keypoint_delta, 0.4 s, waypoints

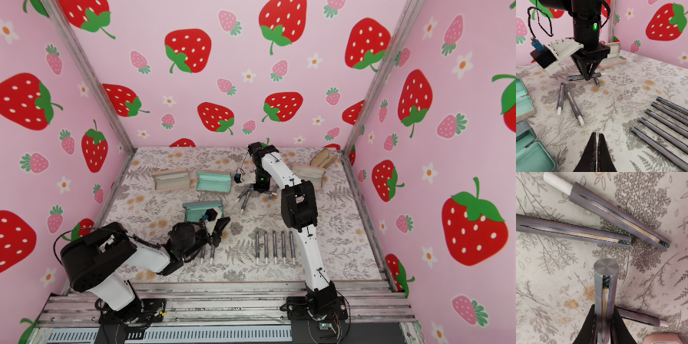R 36 833 601, -2 100 8, 8 -7 99, 14. L -95 777 417, 71 18 69, 70 -1 -72, 3. Camera 893, 2 76 65, 100 -3 0

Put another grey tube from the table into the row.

R503476486468496516481500485 L505500506504502495498502502
